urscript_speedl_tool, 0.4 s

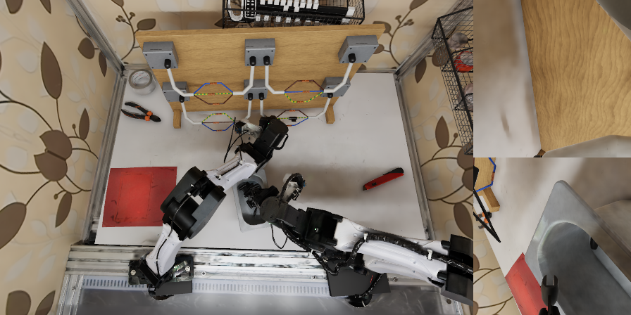R 50 747 142, -49 66 57, 43 75 -50, 1. L 118 802 407, 25 50 83, -1 -86 52, 10. Camera 886, -1 95 32, 100 1 0

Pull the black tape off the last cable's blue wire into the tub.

speedl(in_tool([0.000, 0.000, 0.000, 0.00, 0.00, 0.00]), a=5) # right
rq_move(181) # right
speedl(in_tool([0.000, 0.000, 0.000, 0.00, 0.00, 0.00]), a=5) # left
rq_move(255) # left
